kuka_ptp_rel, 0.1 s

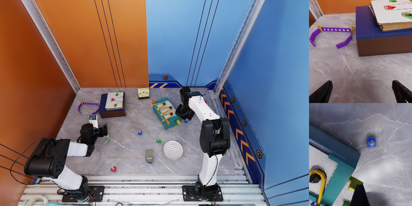R joints 9 111 93 -63 -1 42, 402 -240 107, 17 4 -98, -54 -84 -12, 0. L joints -2 91 21 44 -7 1, 379 309 58, 89 8 -44, 6 -100 -7, 92. Camera -134 -58 879, 65 0 -76, 0 -100 0

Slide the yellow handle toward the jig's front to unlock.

R: PTP_REL {A1 -0.13, A2 -0.04, A3 -0.97, A4 1.19, A5 -0.24, A6 -0.05}
